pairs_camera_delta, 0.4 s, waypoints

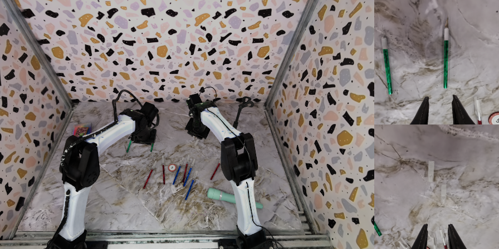R 42 54 986, -9 46 88, 90 42 -13, 25. L -187 80 979, -1 41 91, 99 10 -4, 29. Camera 877, 1 -64 -76

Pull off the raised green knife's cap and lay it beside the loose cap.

R: position x=+0 y=-4 z=-9 rotation rx=+0.2 ry=-0.4 rz=-0.3 grip=+1 | L: position x=+2 y=-11 z=-12 rotation rx=+1.8 ry=+0.9 rz=-0.7 grip=+1
